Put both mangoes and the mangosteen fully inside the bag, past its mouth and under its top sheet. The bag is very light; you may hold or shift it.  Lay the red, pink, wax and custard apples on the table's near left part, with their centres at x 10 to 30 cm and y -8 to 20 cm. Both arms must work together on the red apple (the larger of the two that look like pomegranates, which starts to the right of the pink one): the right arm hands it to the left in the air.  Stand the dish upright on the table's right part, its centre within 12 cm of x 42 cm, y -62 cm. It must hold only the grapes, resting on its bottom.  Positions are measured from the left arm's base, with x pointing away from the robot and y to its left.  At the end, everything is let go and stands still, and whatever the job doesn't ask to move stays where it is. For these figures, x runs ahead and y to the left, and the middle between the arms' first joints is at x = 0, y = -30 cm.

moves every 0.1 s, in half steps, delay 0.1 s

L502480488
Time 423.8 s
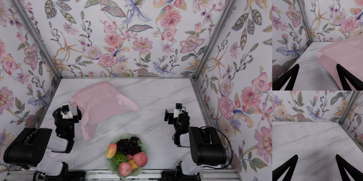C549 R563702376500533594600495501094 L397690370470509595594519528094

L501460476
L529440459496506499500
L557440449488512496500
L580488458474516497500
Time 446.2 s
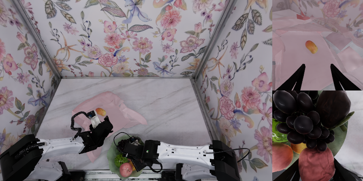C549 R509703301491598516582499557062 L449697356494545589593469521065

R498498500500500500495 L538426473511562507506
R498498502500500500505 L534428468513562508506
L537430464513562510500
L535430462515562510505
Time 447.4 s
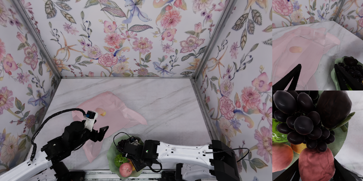C549 R508703301491598515582499557062 L454680341552548571584489446085

L539396451522564499500
L536408456523554495500
L531414460523548493500
L527416465523542493500
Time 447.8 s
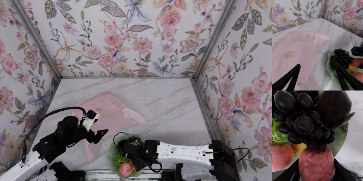C549 R508703301491598515582499557062 L456674337565551557569493428088

L524412471523538491500
L523408475526534489500
L521414478524530487500
L521418480524528487506
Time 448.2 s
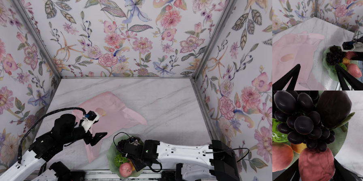C549 R508703301491598515582499557062 L457671333571552548558496419088

L518418482524526487506
L520416482524526487500
L520420486524522487500
L517426492522518485500
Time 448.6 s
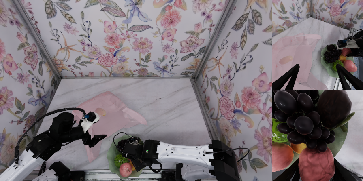C549 R508703301491598515582499557062 L458668331574552542551497414094

L515432496520514484500
L514432498520512484500
L516432498522510485500
L516430500522510483500
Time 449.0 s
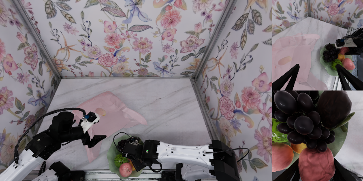C549 R508703301491598515582499557062 L458668330575553540549497413094

L514436502520508484500
L512452502516506488500
L508470503511502491500
L504484502507500495500
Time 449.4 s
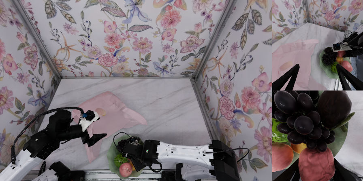C549 R508703301491598515582499557062 L460661331579546540545500411094

L500496502
hold
L500506500
L500508500
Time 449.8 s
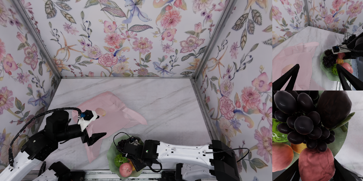C549 R508703301491598515582499557062 L460658331580542542545503411094

L498508500
L498508502
L498508502
L500508500
L500508500
L498508500
L498508502
L498508502
L498508500
L498508500
L500508500
L500506500
L500504500
hold
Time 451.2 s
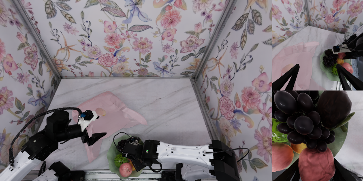C549 R508703301491598515582499557062 L460659331580543542546502411094

hold
R494476501
R487450504
R483424506494504513500
R487416504487508525500
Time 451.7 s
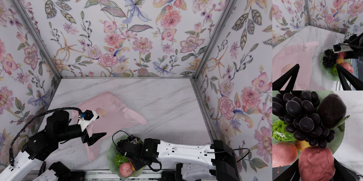C549 R506697302488598516582501557062 L460659331580543542546502411094

R497428506480510532500
R496436503477508539500
R481450510474506543500
R468460516472502545500
